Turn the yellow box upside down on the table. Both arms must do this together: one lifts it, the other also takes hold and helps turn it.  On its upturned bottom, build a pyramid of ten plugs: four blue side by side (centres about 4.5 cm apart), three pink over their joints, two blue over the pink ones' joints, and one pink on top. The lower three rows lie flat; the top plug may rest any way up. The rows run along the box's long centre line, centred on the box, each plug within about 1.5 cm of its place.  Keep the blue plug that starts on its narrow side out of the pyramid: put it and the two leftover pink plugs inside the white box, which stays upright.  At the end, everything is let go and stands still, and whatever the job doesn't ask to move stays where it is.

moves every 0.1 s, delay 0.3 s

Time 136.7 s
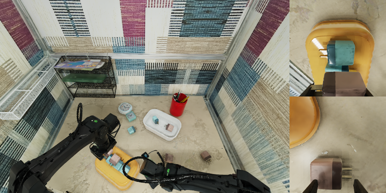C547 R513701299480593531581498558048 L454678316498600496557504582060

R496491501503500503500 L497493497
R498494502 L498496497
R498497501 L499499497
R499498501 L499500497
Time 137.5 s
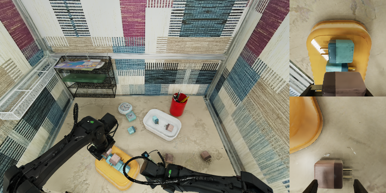C547 R512699299477591534582499558048 L453676316500600498556501583060

hold
R497502500500500501537 L502503499
R494506500500500501537 L504507498
R495511500500500501520 L504511499
R497517500 L504513501
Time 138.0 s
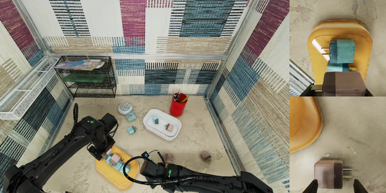C547 R512699299477591534582499558056 L453676316500600498556501583060

R500518499 L505510504
R502519498 L505509505503499499490
R502517499 L506507505503500499490
R503518499 L505508504
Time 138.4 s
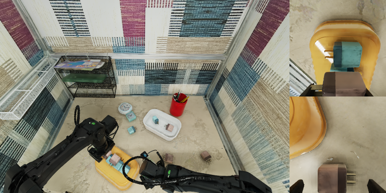C547 R510700300475590535581500558084 L452679314499600496556504583060

R504519498 L505508504
R504519498 L505509505
R503518498 L505508505
R503514498 L505505505
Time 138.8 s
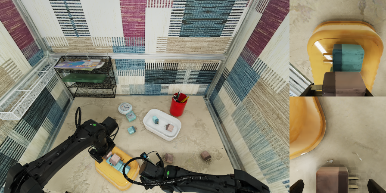C547 R510703300474590535581500558084 L453682314499600496555504583060

R504512498 L505503504
R504510498 L505501504
R505510498498500497500 L504501504
R505510498498500497500 L504501503
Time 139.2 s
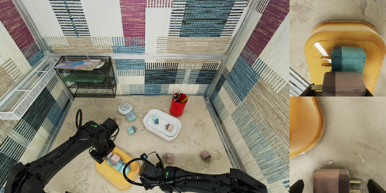C547 R510705300474590535581500558084 L453684315499600496555504583060

R506510497498500497500 L504501503
R505509498 L503500502
R504506498 L502500502
R501503499 L501500501
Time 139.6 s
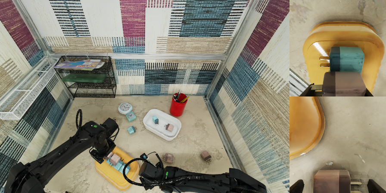C547 R510706300475590535581500558084 L453684315500600497555503583060

hold
hold
hold
hold
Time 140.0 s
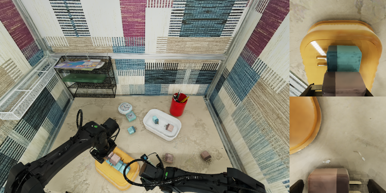C547 R511708299476591534581499558084 L454684315500600498555502583060

R500500499500500500460 L499500501500500500515
R500500500500500500460 L500500501500500500515
R501500500500500500460 L500500500500500500514
R500500501500500500460
R500500500500500500460
R500500500500500500460
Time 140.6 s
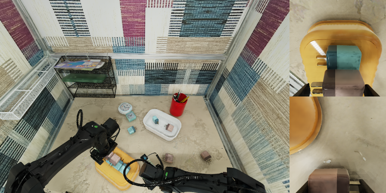C547 R511708299476591534581500558060 L454684315500600498555502583074

L497487495
L494473490
L494473491
R505488498 L493468501502501500500
R509476496 L492470510501502501500
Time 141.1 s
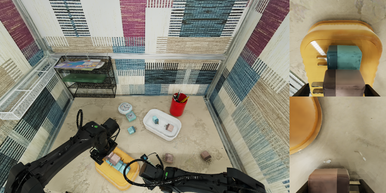C547 R511708299476591534581500558060 L454684315500600497555502583074

R505466496500498500490 L493480525501501502500
R496459497500496501490 L492492535500500503500
R489458499500495500490 L491504538499499504500
R484460499500494500490 L492507540499499503500
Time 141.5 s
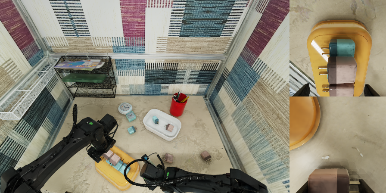C547 R512706298477591534581499558060 L453674317501600501556499583074

R483461498500493499490 L492505543501499502500
R481463498500492498490 L493504545502499502500
R479466499500492497490 L493506546503499502500
R479468499500492497490 L493508546503500502500
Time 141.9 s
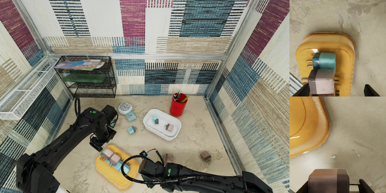C547 R508694299474591533580501560060 L452675329498600500553501584074

R480468499500492497490 L492509546503500502500
R477469500500491498490 L492511547502501502500
R475470501500491498490 L492513546502501502500
R473473501500491498490 L491515545502501502500
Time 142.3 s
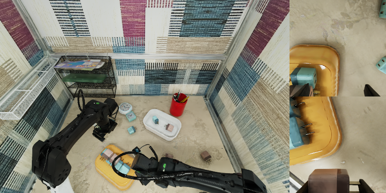C547 R500683300472591531576501565060 L451678345496600502551501586074

R472477501501490498490 L490517543501502503500
R471479501501489498490 L490519543502502503500
R470481501501489498490 L489520542501502503500
R469487503501489499490 L489522539501502503500
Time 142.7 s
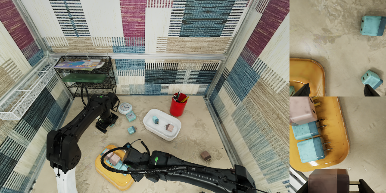C547 R492677302471591530573501569060 L450683357494600503551500586074

R471492503500489499490 L490521537501502502500
R475496503500490499490 L490520530500502502500
R478496503501491500490 L491516524499502502500
R485493502501493500490 L492511514499502502500
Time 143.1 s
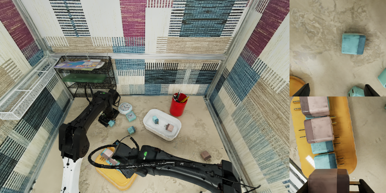C547 R482673304469591527567500574060 L448689371492600506552499586074

R489494502501494501490 L493511509499503502500
R491495502501495502490 L494511507498503503500
R492497502501495501490 L495513509499503503500
R492498502501495502490 L495515509499503502500
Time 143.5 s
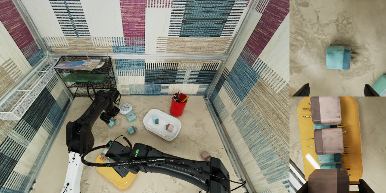C547 R476675305469592525562500578060 L448694378492599507553498585074

R491499503501495502490 L495514506498503502500
R491498503502496502490 L496512508499503502500
R492499504502496502490 L496512509500502502500
R493500504501497501490 L495512508
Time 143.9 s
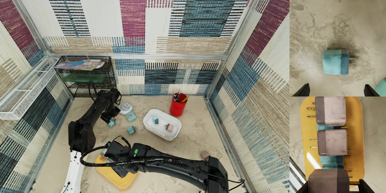C547 R475675304468592523559500581060 L447696380490599506555500584074

R494499503501497501490 L496509506
R495499503 L496507506
R496497503 L496505505
R496496504 L496504505
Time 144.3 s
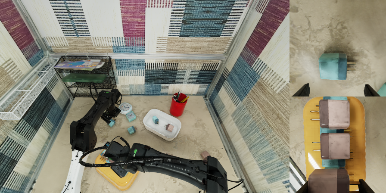C547 R474676304467592523557500582060 L447698381489599506556501583074

R496496504 L496504504
R496496503 L496504504
R496496503 L496504504
R496496502 L496503503
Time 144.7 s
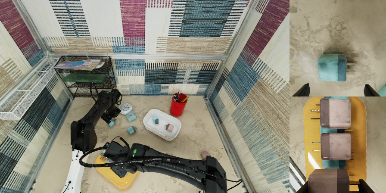C547 R474676304467592522556500583060 L447699381489599506556501583074

R497496502 L497502502
R497496502
R498497501
R499498500
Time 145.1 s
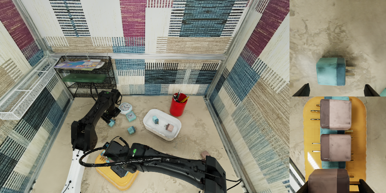C547 R473677305467592522556500583060 L447700382489599506556501583074

hold
hold
hold
R502503501 L500506499500500500511
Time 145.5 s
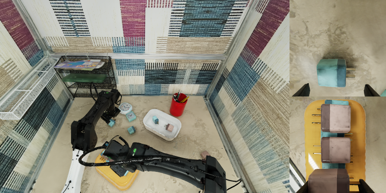C547 R473676305466591523556500583060 L446700382488599506556501583074

R504505503 L499512499500499500511
R504510503 L499517499500499500505
R505513502 L499513500
R506515499 L500507503
R505514498 L500502503503498499500
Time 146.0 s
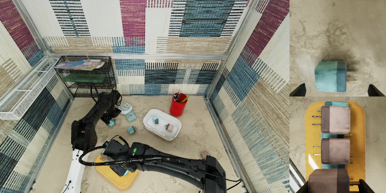C547 R472676306465591523556500583060 L446704382488599505556503582085

R505514499 L500499503503498499500
R505514499 L499499502
R505514499 L499500500
R504514499 L499501500
